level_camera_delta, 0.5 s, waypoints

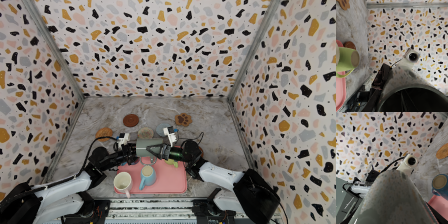R -63 641 331, -98 -7 19, 3 87 49, 79. L -100 666 343, 91 -2 41, -2 -100 -2, 31. Camera 886, 2 76 65, 100 -2 0

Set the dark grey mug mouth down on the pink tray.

R501492499502500502460 L459507502498500503501
